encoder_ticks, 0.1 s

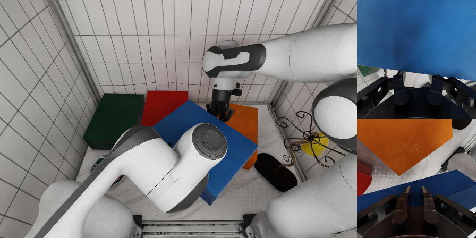R joints 10 2 9 -123 14 95 20, 360 -107 259, -55 7 -83, -65 -66 37, 23. L joints -23 -67 -46 -160 -21 105 -40, 152 70 304, 30 21 -93, -66 -66 -36, 48. Camera -125 57 881, 64 0 -77, 0 -100 -1
2167,2071,2154,644,2213,3126,2272,23,1791,1282,1529,224,1811,3242,1597,48

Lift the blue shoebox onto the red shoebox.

2166,2126,2154,713,2250,3073,2321,23,1853,1346,1555,229,1837,3366,1689,48
